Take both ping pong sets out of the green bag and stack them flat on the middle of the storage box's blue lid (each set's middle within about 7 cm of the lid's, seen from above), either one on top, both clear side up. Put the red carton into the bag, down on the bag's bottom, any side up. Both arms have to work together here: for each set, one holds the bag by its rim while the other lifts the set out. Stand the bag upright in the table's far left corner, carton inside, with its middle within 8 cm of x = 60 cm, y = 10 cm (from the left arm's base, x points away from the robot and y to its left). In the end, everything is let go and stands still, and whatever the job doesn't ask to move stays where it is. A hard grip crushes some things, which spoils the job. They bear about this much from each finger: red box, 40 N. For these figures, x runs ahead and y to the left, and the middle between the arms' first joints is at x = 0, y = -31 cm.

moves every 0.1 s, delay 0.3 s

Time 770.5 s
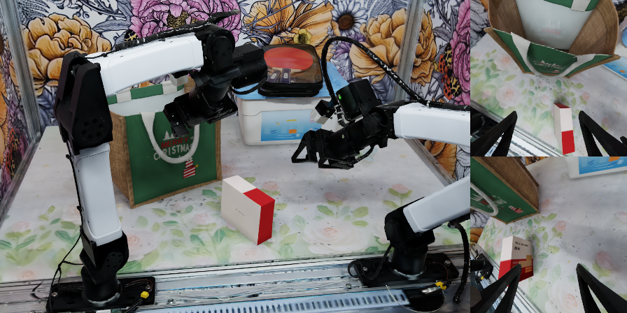C530 R544646499442567546581541542081 L481620488472580553580489558091

R525486515506492495500 L528532486492498501500
R517485512506492497500 L524527488493499500500
R516485511507491497500 L524525488493498499500
R518485512507491496500 L525524488493498498500
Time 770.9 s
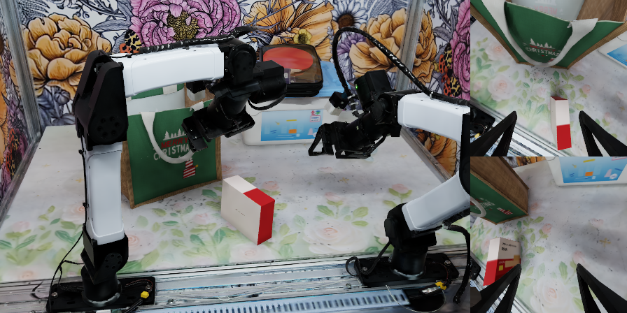C530 R555644504448570548584533543081 L490628486472583549580492559091

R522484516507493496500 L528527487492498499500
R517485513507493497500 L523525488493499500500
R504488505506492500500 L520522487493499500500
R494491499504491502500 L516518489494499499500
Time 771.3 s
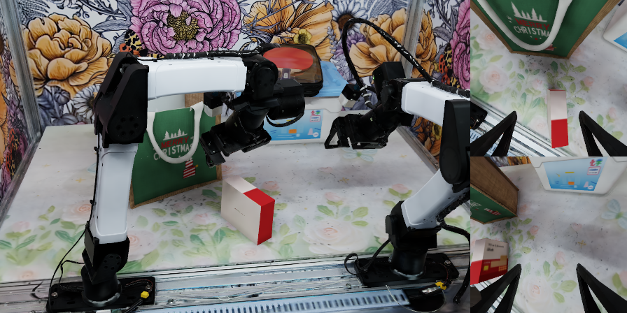C530 R565642510453573550586525544081 L498636484472585545580495559091

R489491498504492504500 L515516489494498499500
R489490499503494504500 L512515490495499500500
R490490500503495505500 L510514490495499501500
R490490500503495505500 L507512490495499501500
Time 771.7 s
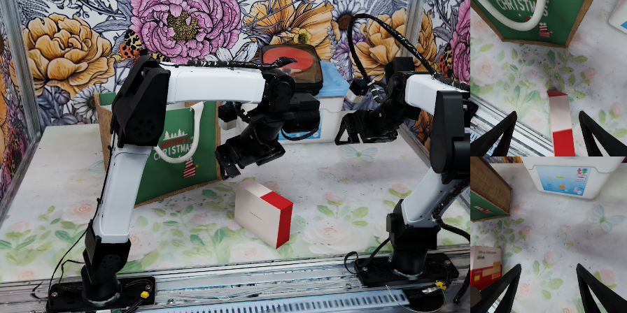C530 R570641513456574551587520546081 L505642482473587541580497560091

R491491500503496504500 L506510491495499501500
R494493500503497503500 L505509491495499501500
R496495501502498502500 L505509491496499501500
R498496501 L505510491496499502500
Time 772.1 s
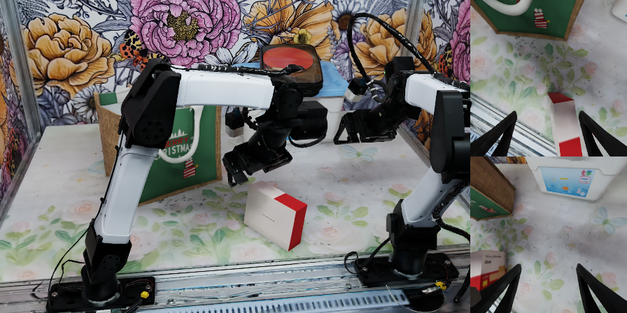C530 R569640512453573551585521549081 L509646481473588539580498560091

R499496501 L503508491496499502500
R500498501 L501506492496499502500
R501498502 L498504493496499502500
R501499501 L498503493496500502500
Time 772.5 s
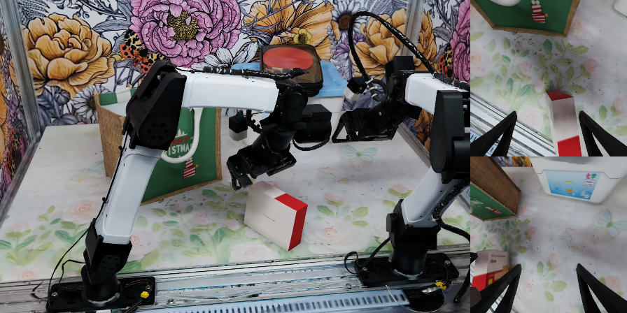C530 R567639512450571550583523551081 L511648480473588539580498560091

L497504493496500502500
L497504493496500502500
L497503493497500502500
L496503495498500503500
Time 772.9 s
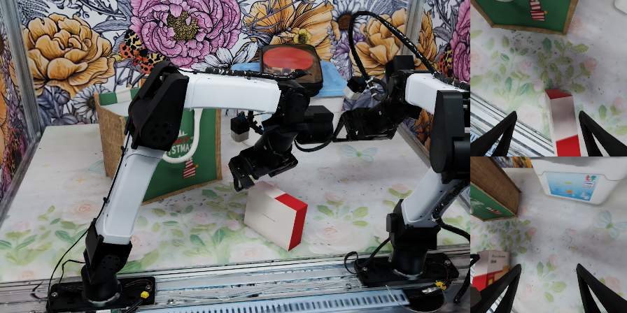C530 R567638512450570550583522551081 L511648480473589538580498560091

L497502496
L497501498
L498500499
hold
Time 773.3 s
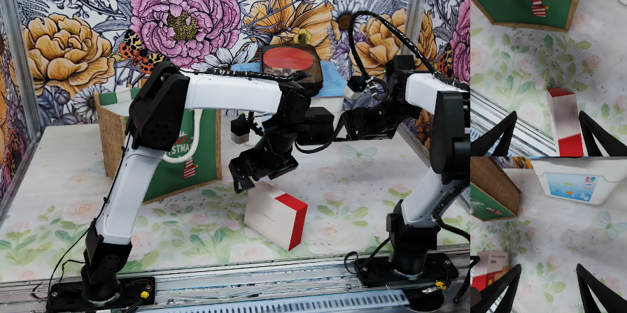C530 R567638512450570551583522551081 L511649479473589536580500560091

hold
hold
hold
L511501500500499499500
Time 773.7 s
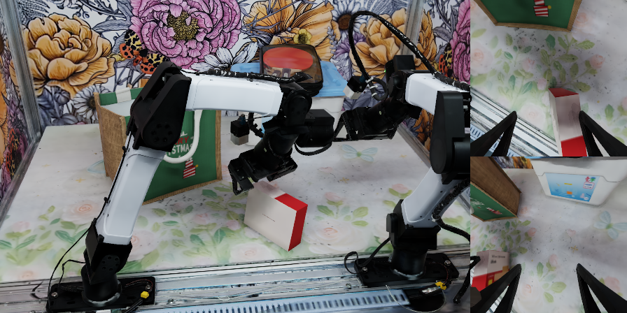C530 R567638512450570551583522551081 L511649478471589535580502560091

L523503500500497499500
L531506499500496499500
L531509497499496500500
L521514494499496502500
L514516494499497502500
L505519493499498502495
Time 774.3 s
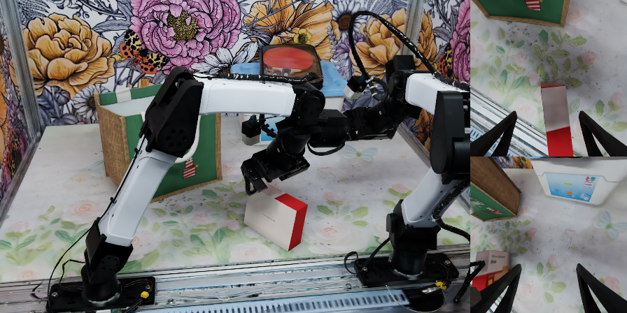C530 R567638512450570551583522551081 L519650479472589536579500562091

L503521495499498501495
L502520497500498500494
L502520499500499499494
L502516500500499499494
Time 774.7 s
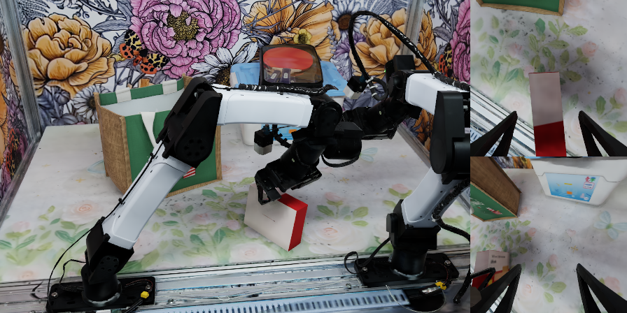C530 R567638512450570551583522551081 L524655477470589535577501563089

L502512500500500499494
L502507501500500499494
L501506500499500500494
L501505500499500500494
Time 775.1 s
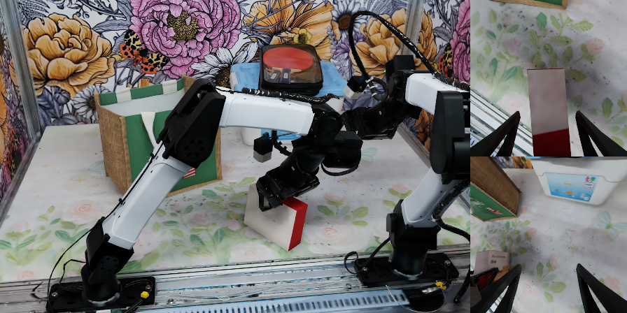C530 R567638512450570551583522551081 L524659476470589534577501564081

L500505500499500500494
L500505500500500500494
L500504500500500501494
L500503500500500501494
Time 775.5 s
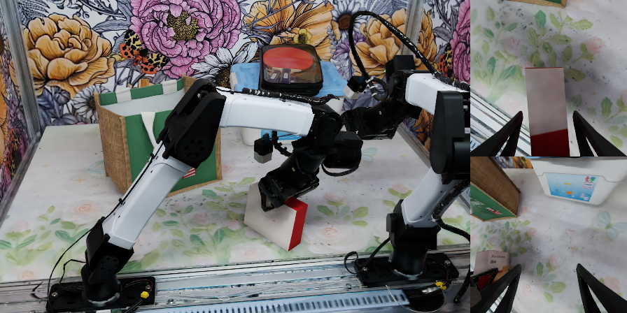C530 R567638512450570551583522551081 L524659476470589534577501564072

L500501501500500500494
L500499501500500500494
L500498500500500499494
L500498500500500500494
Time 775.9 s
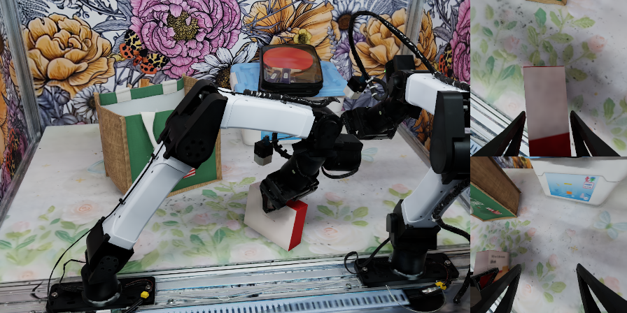C530 R567638512450570551583522551081 L524660476470589534576501564064

L500498500500500500494
L500498500500500500494
L500498500500500500494
L500498500500500500494
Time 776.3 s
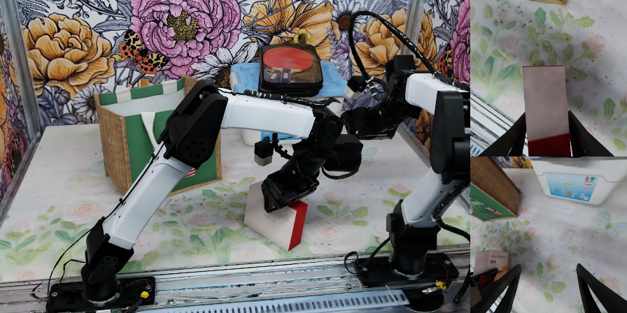C530 R567638512450570551583522551081 L524661476470589534576501564056

L500498500500500500494
L500498500500500500494
L500498500500500500494
L500499500500500500494
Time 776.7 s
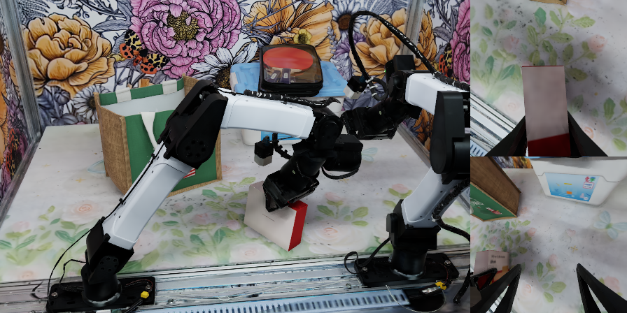C530 R567638512450570551583522551081 L524661476470589534576501564048

L501499500500500499494
L501499500500500500494
L500499500500500500494
L500499500500500500507
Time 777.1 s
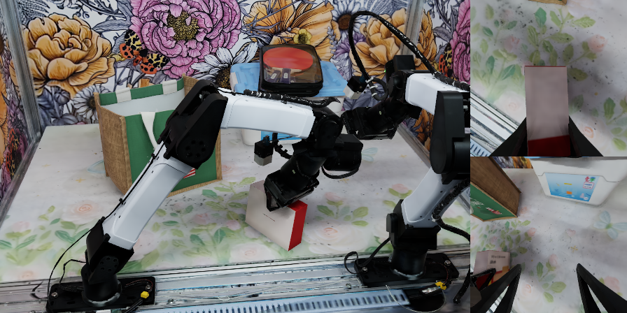C530 R567638512450570551583522551081 L524660476470589534576502564043

hold
L497489502500502500500
L496477504501504501500
L490457513502511501500
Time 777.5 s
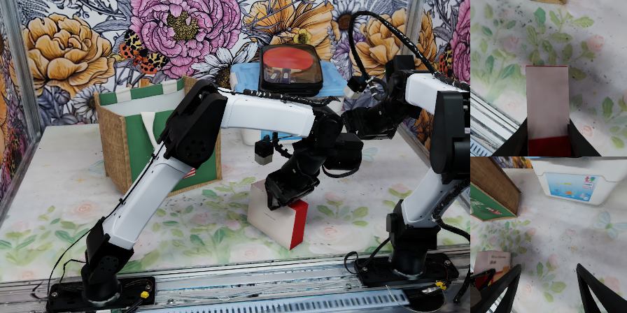C530 R567638512450570551583522551081 L524660476470589534576501564041

L484441522503518501500
L475429529504523501500
L470419535506526500500
L478437527507520500500
